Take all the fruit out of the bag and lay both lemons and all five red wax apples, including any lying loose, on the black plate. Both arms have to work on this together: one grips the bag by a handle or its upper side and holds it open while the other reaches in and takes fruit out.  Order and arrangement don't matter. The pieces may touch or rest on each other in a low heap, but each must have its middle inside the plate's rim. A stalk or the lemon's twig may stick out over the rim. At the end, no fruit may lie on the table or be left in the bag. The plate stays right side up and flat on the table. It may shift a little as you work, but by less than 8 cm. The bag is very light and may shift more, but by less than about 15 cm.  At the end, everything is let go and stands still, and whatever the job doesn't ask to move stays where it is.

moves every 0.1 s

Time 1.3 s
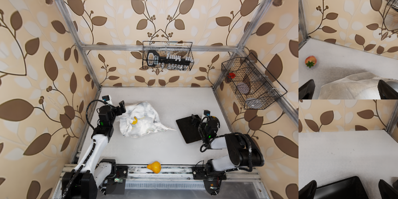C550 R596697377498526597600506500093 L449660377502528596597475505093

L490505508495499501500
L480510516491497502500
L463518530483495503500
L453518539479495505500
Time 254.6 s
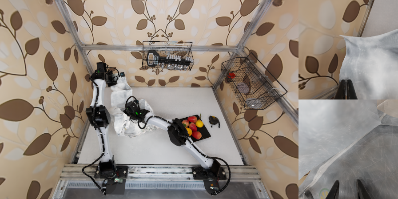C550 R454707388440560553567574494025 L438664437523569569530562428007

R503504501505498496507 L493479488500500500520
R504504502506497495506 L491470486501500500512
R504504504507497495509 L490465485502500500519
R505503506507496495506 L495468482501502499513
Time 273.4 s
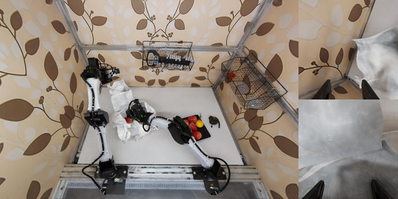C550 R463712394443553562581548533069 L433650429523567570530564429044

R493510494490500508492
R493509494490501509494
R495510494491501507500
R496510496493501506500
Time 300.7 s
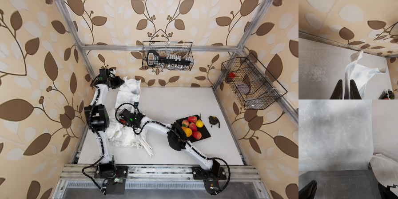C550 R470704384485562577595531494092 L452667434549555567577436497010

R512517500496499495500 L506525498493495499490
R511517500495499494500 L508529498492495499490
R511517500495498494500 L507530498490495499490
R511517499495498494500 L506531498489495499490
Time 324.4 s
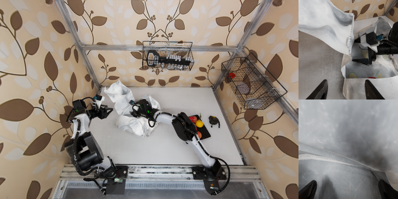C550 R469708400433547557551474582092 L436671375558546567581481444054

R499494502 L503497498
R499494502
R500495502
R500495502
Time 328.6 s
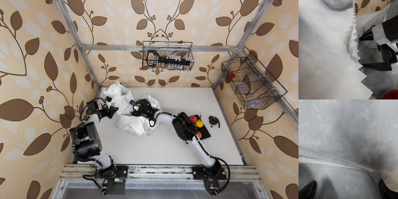C550 R469708401431546556550474583092 L444688386559546567579487440007

R499496501
R498497500
R497497498
R495497496
R495497495
R494497494
R493498492
R492498491
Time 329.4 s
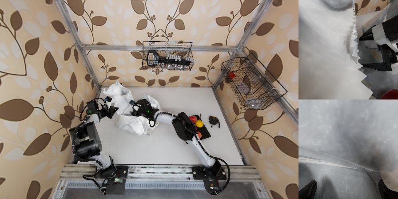C550 R469708401432547557551474582092 L444688386558546567579487440007

R491498490
R492498490
R492498490
R492498490
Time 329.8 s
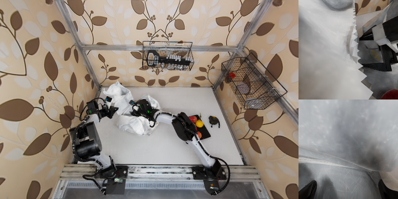C550 R469708401433547557551473582092 L444688386558546567579487440007

R491498490
R491498490
R492498491
R493498492
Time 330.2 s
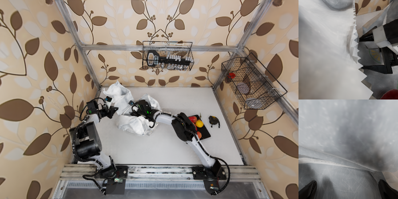C550 R468708399433547557551473582092 L444688386558547567579487440007

R496498495
R499497499
R502497502
R502498503
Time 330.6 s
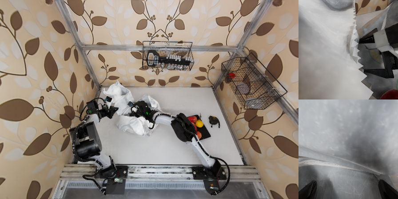C550 R466708398432546557551473582092 L444688386558547566579487440007

R502498502
R503498503
R503498502
R502498502
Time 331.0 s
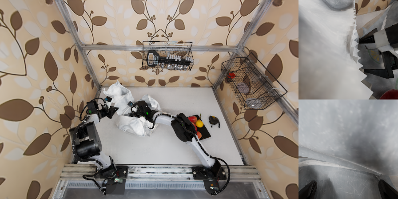C550 R466708397431546557550474582092 L444688386559546566579486440007

R502498503
R502499503
R502499502
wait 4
R499497501497502502500
R499496501495503504500
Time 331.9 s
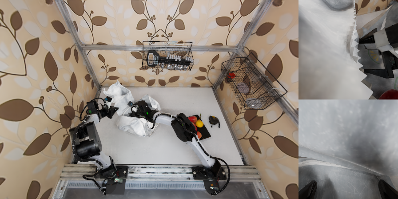C550 R466708397431546556551475582093 L444688386559546566579486440007

R499495502493505506500
R498493503491506507500
R497491503490507508500
R497489504490507510500
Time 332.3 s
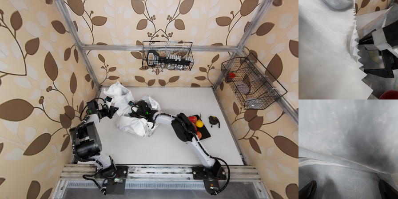C550 R467708397432548555552479583093 L444688386559546566579486440007

R496487506489509512500
R496484508488510514500
R495483508490509513500
R496481510493509513500 L498501501
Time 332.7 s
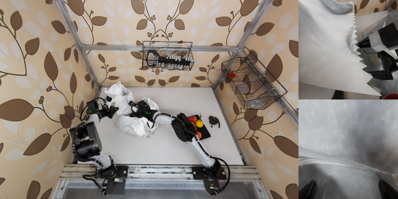C550 R467710395432551553554486583093 L445688385560545566578484440006

R496480511495509512500 L498502501
R496479512496509512500 L497502501
R496479512496509512500 L497502501
R496479512496509512500 L497502501
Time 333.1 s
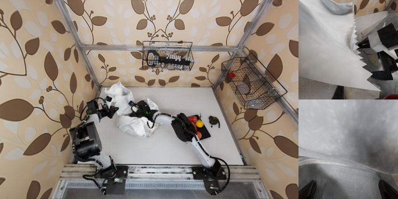C550 R467710395432551552554487583093 L445687385560545566578484439006

R496479512497509512500 L497502501
R496480511497508511500 L497504500
R496482510497507511500 L497507499499499503494
R496485509497507510500 L497510498497498503495
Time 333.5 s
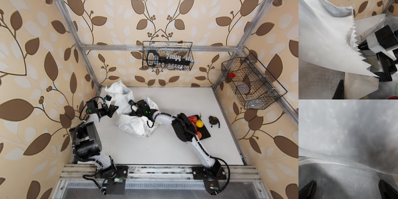C550 R466708396432551553556488582093 L445685387562542567577486438005

R497487508497506510500 L497512497496498503495
R498488507498506509500 L497514496495498503495
R499489507498506508500 L497516495495498503495
R499490506498505508500 L497517495495498503495
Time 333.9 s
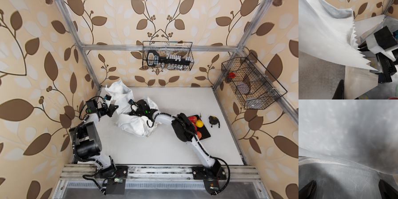C550 R466708396432550553556490582093 L445684387562541567577487437005

R499490507498505508500 L497517494495497503495
R499490507498505508500 L497517494494497503495
R499490507498505508500 L497517494494497503495
R499490506499505507500 L497518494494497503495
R499490506499505507500 L497518494494497503495
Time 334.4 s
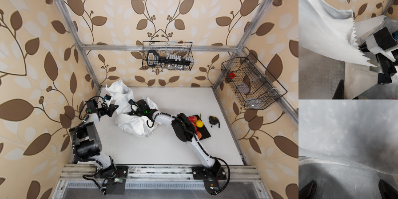C550 R465707396431550553557491582093 L445683387562540567577487437005

R500490506499505506500 L497519494494497503495
R500490506499505506500 L497519493494497504495
R500491506499505506500 L497519493493497504495
R500491506499505506500 L497520493493497504495
R500491506499505506500 L497520493493497504495
R500492505502502503500 L497519494494497504495
R501494504506500501500 L497519494494497504495
R501496504509498498500 L497519493494497504495
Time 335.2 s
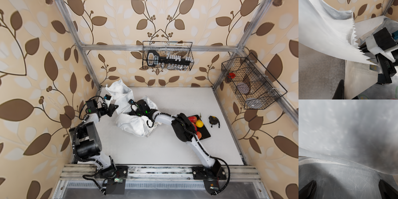C550 R465707397431549554557491582093 L445683388562540568577487437005

R502498503512496495500 L497520493493497504495
R502501501514494492500 L497521493493497504495
R503504499516492489500 L497522492492497503495
R503506498514492489500 L497524492491497503495
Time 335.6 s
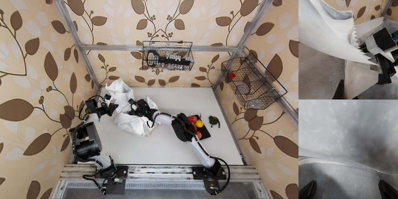C550 R465705398431546556558488581093 L445681388563538568576490436005

R503508496513492489500 L497525491490496503495
R503509495512492489500 L497526490489496503495
R503510495511491489500 L497527490488496502495
R503511494511491489500 L497527490488496502495
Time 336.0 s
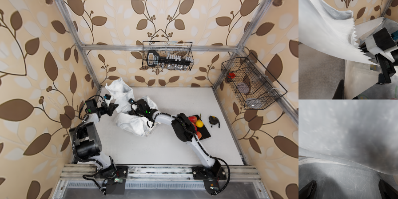C550 R465705399431545557558487580093 L445681388563537568576491435005

R503511494511491489500 L497527490488496502495
R503510494510492489500 L497527490488496502495
R503510494509492488500 L497527490487495501495
R503509495508492488500 L496525491488495501495
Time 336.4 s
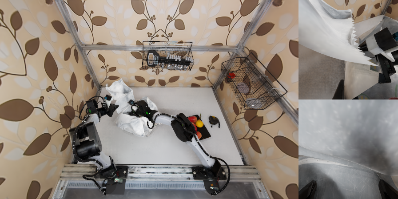C550 R465707398431544557556484581093 L445683387562539568576491435005

R503505497508493489500 L496520493489495501495
R503502499507494491500 L496516495492496501495
R503500500506496493500 L496513496493497501495
R503499501504497494500 L496511497494497501495
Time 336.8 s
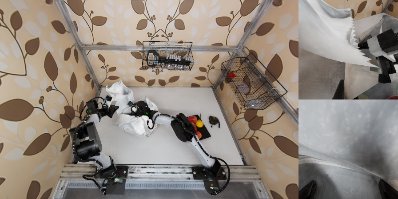C550 R465708397430545555551478583093 L445685386562542567577488437005

R503499501503498496500 L496510498495497501495
R503498502502500497500 L496508499496498501495
R503497503 L497506500498498501495
R503497503 L496505500498498501495
